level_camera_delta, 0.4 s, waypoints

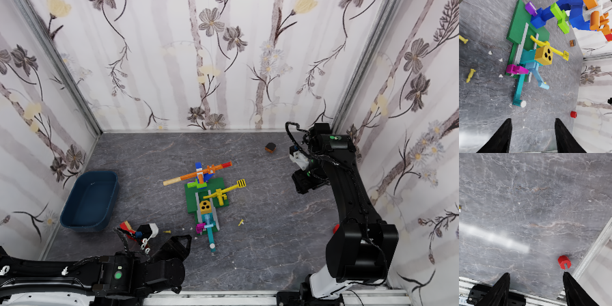R 247 697 434, 0 99 14, 91 -6 41, 54. L -140 744 266, 36 59 72, 58 -75 32, 43. Camera 903, 0 77 64, 100 0 0

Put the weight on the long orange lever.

R564531457478484486501 L466505491505502534501
